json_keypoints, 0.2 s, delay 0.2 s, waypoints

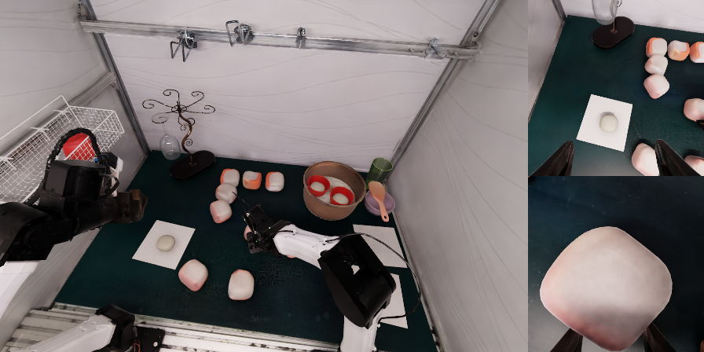R 329 -28 33, 44 17 -88, 36 -93 0, 49. L 234 289 330, 74 6 -67, 12 -99 5, 71. Camera -91 -58 804, 69 4 -72, 10 -99 4
{"right": {"points": [276.1, -49.1, 138.5, 316.9, 4.1, 33.1, 342.0, -60.4, 33.1]}, "left": {"points": [144.8, 282.1, 410.3, 239.4, 244.1, 332.6, 228.2, 333.8, 327.7]}}

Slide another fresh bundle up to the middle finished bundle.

{"right": {"points": [328.9, -28.5, 138.9, 376.1, 22.9, 35.3, 397.1, -43.2, 35.4]}, "left": {"points": [133.7, 264.2, 356.2, 216.1, 227.1, 269.4, 215.8, 299.3, 268.2]}}
